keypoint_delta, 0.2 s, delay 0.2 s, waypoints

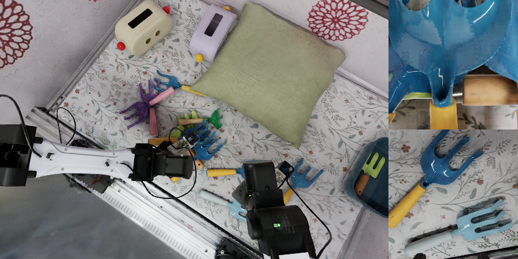R 158 599 -55, 12 99 12, 72 -1 -69, 41. L -55 727 59, 29 93 23, 62 0 -78, 36. Camera 756, 0 98 20, 100 0 0

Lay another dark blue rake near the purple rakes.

R500500501496500502503500495 L497513503474502528518501471
